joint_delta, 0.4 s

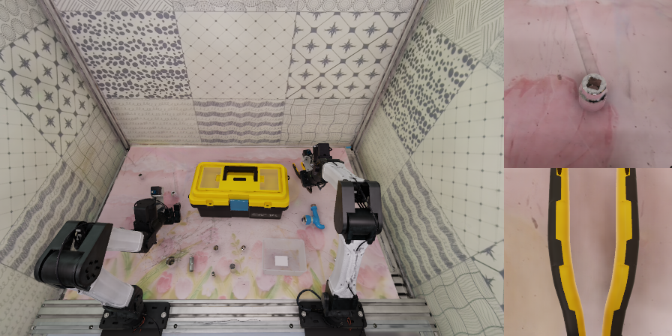R joints 0 116 83 -31 -6 -11, 481 -293 58, 45 9 -89, 19 -98 0, 29. L joints -5 90 21 37 -4 -3, 367 282 44, 85 -1 -53, 1 -100 3, 92. Camera -140 -52 873, 65 -1 -76, 0 -100 0

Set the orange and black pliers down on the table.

R489500435623509529471
